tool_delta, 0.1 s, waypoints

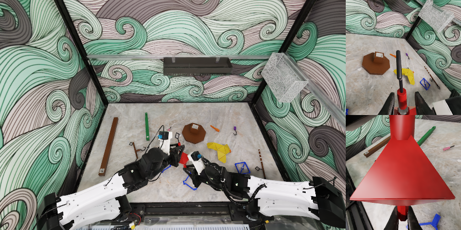R 67 726 293, -73 46 51, 65 22 73, 12. L 33 622 351, 65 25 72, 74 -45 -51, 31. Camera 876, 0 76 65, 100 -1 0

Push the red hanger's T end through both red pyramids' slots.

R507498499500502501488 L510504497500502497501
